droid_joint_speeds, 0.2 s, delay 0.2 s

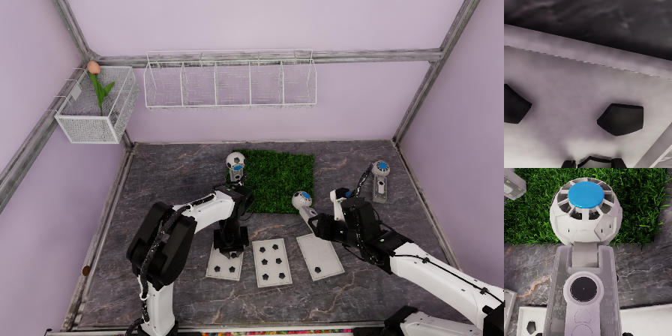R joints 28 67 35 -10 -6 36, 293 -133 119, 62 44 -65, 8 -86 -51, 47. L joints -32 110 72 -61 7 -37, 246 124 17, -21 -2 -98, 10 -100 0, 21. Camera -120 67 878, 64 -1 -77, -2 -100 -1

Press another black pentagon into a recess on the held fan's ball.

[0.00, 0.00, 0.00, 0.00, 0.00, 0.00, 0.99, 0.00, -0.03, 0.02, -0.02, -0.01, 0.00, 0.87]
